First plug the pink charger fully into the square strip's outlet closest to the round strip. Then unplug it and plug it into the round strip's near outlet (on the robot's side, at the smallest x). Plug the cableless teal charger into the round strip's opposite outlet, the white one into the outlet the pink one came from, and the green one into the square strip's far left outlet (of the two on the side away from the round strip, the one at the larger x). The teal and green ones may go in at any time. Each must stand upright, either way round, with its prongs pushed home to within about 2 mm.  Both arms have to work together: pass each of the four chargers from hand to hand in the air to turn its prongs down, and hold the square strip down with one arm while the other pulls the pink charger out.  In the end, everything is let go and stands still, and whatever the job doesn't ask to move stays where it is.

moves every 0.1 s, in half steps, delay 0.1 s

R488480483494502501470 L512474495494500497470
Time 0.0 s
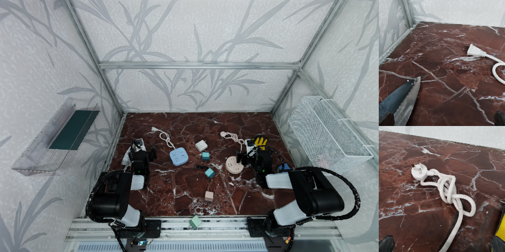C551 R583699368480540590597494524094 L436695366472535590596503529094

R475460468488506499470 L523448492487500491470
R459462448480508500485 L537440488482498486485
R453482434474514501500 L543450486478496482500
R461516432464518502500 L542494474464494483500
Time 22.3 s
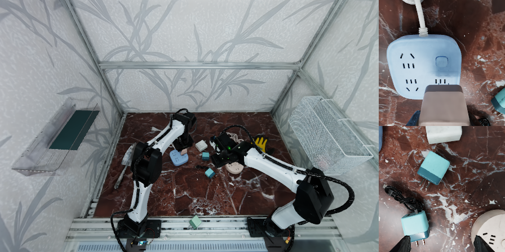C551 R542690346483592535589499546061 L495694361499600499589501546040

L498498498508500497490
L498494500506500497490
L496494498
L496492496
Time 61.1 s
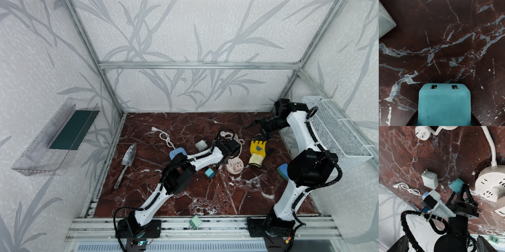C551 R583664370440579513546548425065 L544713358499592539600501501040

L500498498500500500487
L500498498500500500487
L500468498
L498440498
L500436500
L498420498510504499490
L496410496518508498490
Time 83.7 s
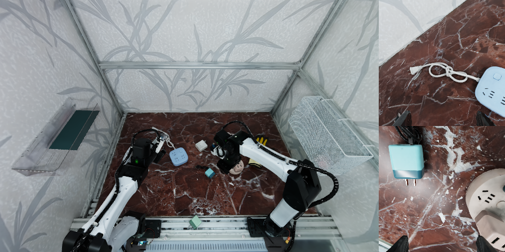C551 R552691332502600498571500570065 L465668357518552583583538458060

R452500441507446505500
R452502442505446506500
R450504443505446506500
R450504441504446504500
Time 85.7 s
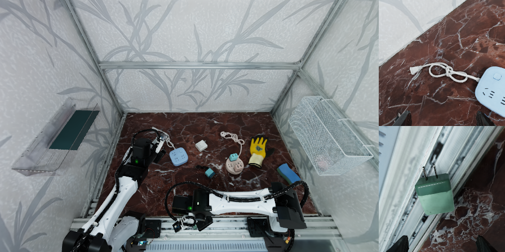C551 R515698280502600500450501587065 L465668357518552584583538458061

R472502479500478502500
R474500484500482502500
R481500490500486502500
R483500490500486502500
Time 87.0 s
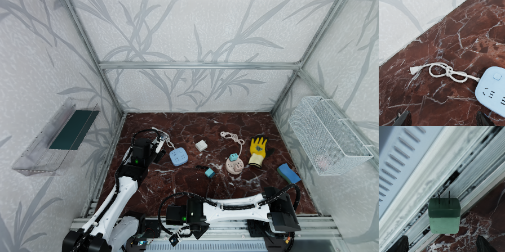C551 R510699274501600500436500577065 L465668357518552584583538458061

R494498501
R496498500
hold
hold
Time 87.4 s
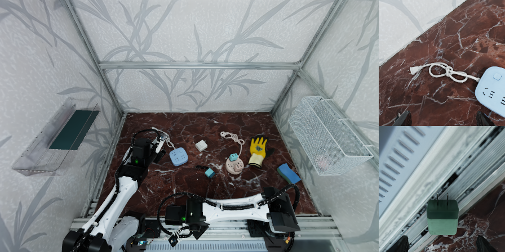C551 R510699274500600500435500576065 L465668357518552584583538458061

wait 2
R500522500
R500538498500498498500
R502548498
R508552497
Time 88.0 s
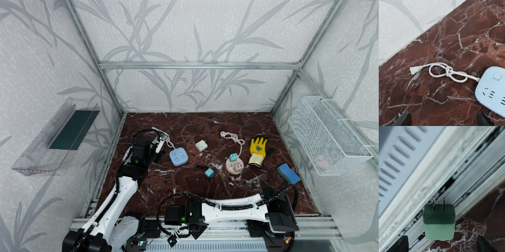C551 R508701274499600500435499576065 L465668357518552584583538458061

R510544497
R508536499
R508530499
R510530499
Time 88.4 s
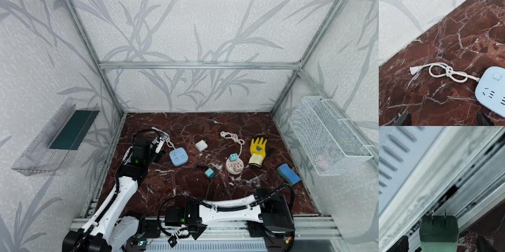C551 R508707273499600500434499575065 L465668357518552584583538458061

R512530499
R514530499
R512530499
R512524499
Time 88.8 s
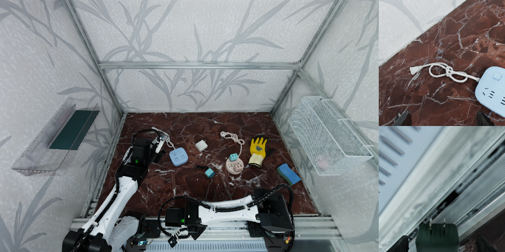C551 R508710273499600500434499575065 L465668357518552584583538458061

R514520499
R514514499
R516512498
R516512498
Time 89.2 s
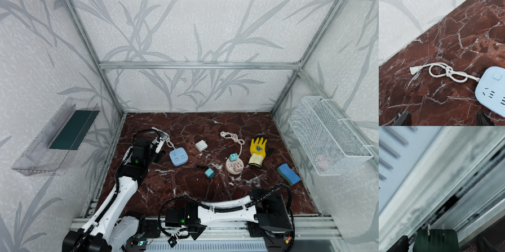C551 R507711273499600500434499575065 L465668357518552584583538458061

R516512498
R514508499
R508504499
R504502500
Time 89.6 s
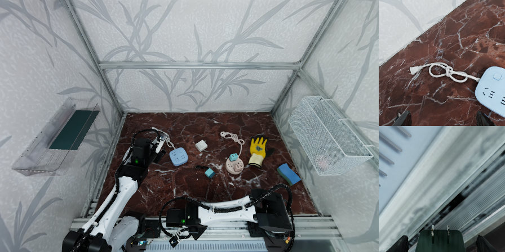C551 R509712273500600500434500575065 L465668357518552584583538458061

hold
hold
hold
hold
R500500500500500500461
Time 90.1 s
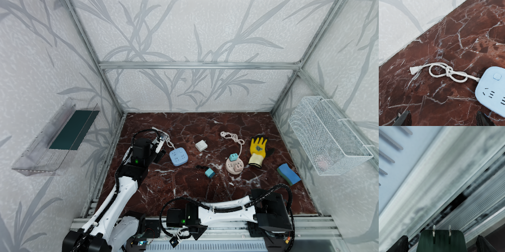C551 R509712273501600500434500575065 L465668357518552584583538458061

R500500500500500500461
R500500500500500500480
R500500500500500500488
R500498500500500500488
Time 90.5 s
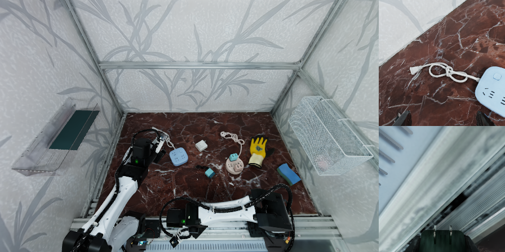C551 R510712273501600500434500575040 L465668357518552584583538458061

R500498500500500500488
R500470500
R500442500
R500422500
R496406500
R500424500500544504490
R504442500500588504490
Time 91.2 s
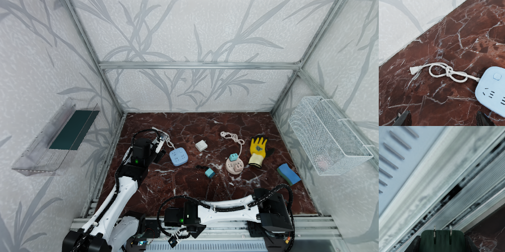C551 R509706273502600500435501576040 L465668357518552584583538458061

R506462499500624502490
R502470500500644504490
R496470500503654506490
R494470501503658506490
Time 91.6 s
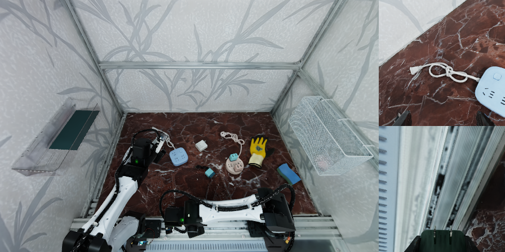C551 R510704273503600500482500598040 L465668357518552584583538458061

R494470501503660506490
R494470501503662508490
R492470501503662508490
R492470501503664508490
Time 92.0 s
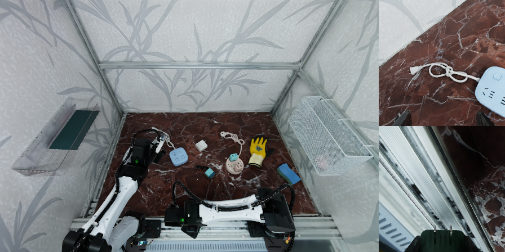C551 R510704273504600501554497584040 L465668357518552584583538458061

R487460527493630511490
R483450554484594518490
R482446560482562520490
R477438573480548524490 L498492478500486498500
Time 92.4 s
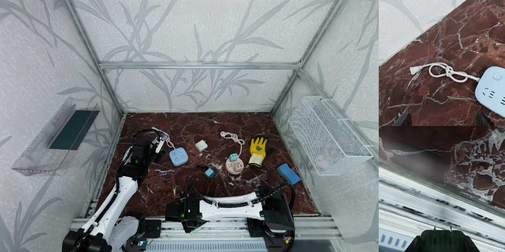C551 R510703277503600496591499541040 L465668357518552584583538458061

R473436569479538526490 L494482456502472496500
R470442557481528526490 L491480451501468494500
R470440565479528526490 L484484441501462492500
R471438569479528528490 L474498438495452492500
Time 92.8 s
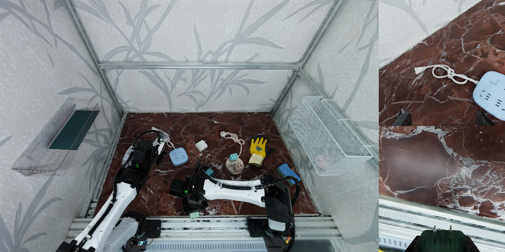C551 R508699288495599487597508521040 L466662352513547587587537467061

R472440561481524526490 L476510444491456493500
R476442565480524524490 L470506439493452493500
R476444565476522524490 L463498435495448492500
R480452556478520520490 L466490443497452494500
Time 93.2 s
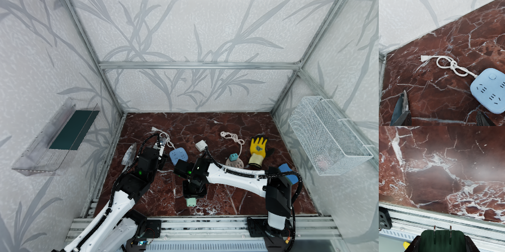C551 R505692299482596480598520505040 L466661344501548588592533481061

R482460564478522518490 L462482443501450494500
R484462564474522519490 L458484442500448496500
R483464554478520518490 L460490446500454498500
R484458564476522521490 L459492454500460500500
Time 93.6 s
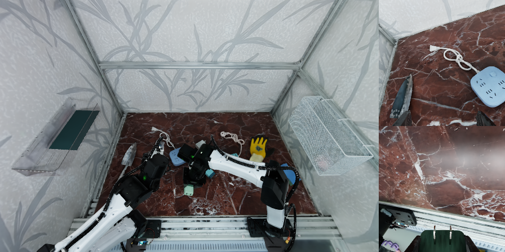C551 R503688310471592474596528491040 L466657336488548587596528498061

R482454566474524521490 L458498462500464502500
R482458556476520519490 L465502469498470504500
R484460560476522519490 L499510470499492508500
R487460556474524517490 L531518469497512512500
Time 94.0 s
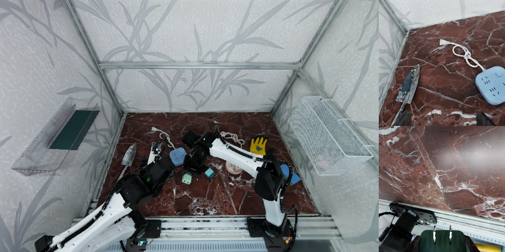C551 R501684322460586469591534478040 L464656331479548585596525510061

R485460548476522517490 L539520472497518512500
R490464541479520514490 L546528473497522514500
R491466531483516512490 L550532473498526516500
R492470523485512512490 L546534475498526516500
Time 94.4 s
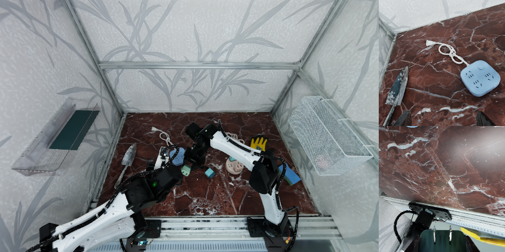C551 R500681329452581466587537466040 L474658328490549587596527497061

R494474517489510509490 L552534479498528516500
R497480510491508507490 L556532480500530516500
R497482506492506505490 L556532480498530516500
R497482506495504507490 L552530481497528514500
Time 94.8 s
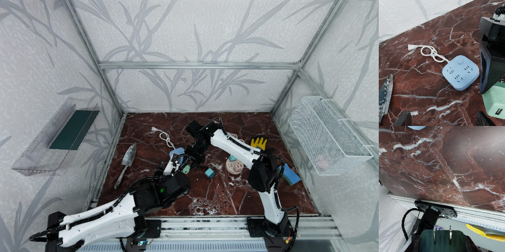C551 R499680331450579465585537462040 L484662324501549587593531481061

R497482508495504507490 L545528483497524512500
R497484508497504506490 L539530484497524512500
R497486508496504504490 L531528485497520512500
R498492504 L525526485497518512500
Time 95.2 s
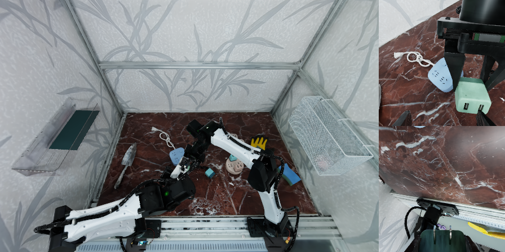C551 R499679331448578464584538461040 L491664322510550586589534470061

R498494502 L519524488497514510500
L515524488497512510500
L513524489497512510500
L513524489497512510500
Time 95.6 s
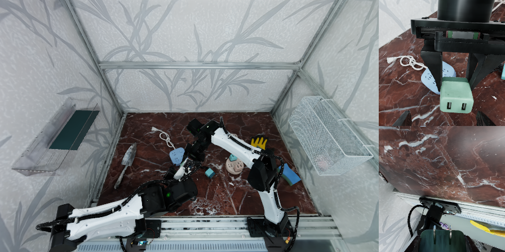C551 R499677332447577464583538460040 L495664322515550585587535464061

L513526489497512510500
L511524489497510510500
L505524489499508510500
L499522492499506510500
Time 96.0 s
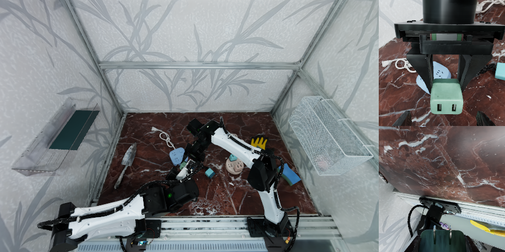C551 R499678332447577464583538460040 L498665321518551584585535461061

L495520492499504508500
L495518492499502508500
L495518492499502508500
L493516495499502508500
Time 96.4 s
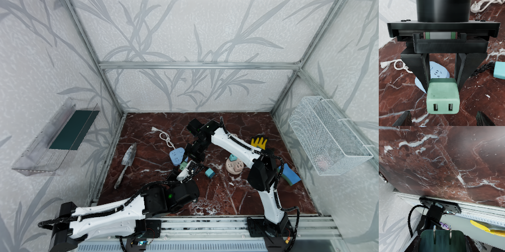C551 R499677332447577464583538460040 L498666320519551584584536459061

L494512497499500506500
L494506499
L496502498
L496502500
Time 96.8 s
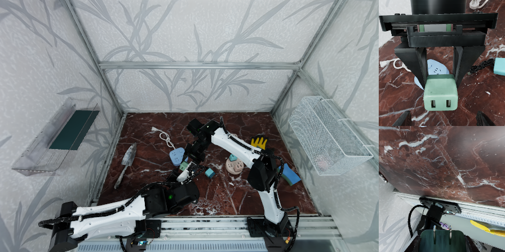C551 R499677332447577464583538460040 L498668320518552584583538459061

hold
hold
hold
L495512513502498498500
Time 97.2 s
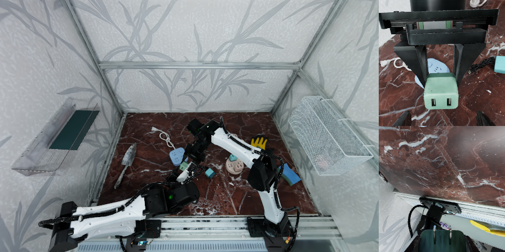C551 R499677332447577464583538460040 L498668320518552584583538459061

L492522521502496498500
L494522521504496496500
L504512524503498492500
L513502525503500490500
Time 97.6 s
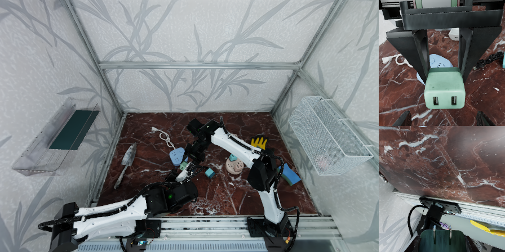C551 R499677332447577464583538460040 L496672322515552584582541460061

L515502525503502492500
L516502520501502492500
L516504517501504494500
L514502519501502494500
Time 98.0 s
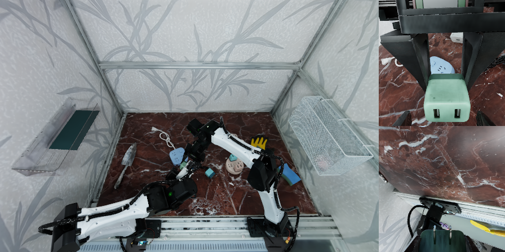C551 R499677332447577464583538460040 L496674325515551585583540461061

L512504519501502494500
L512502517501502494500
L511500511501502494500
L511496507501502492500
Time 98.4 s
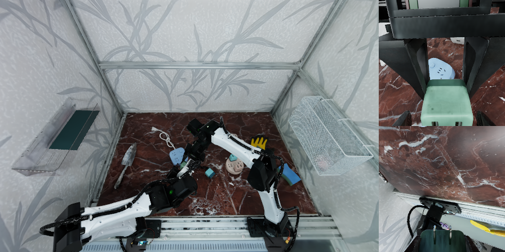C551 R499677332447577464583538460040 L497675327515551585583540461061

L509496505499502492500
L509496505499502494500
L507496505
L506496503
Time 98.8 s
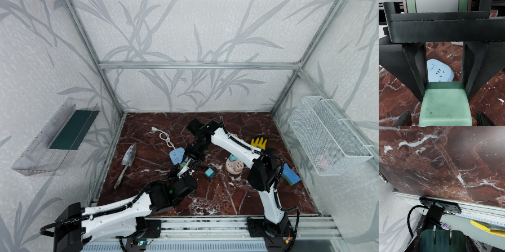C551 R499677332447577464583538460040 L497675327516551584583539461061

L504498502
hold
hold
hold
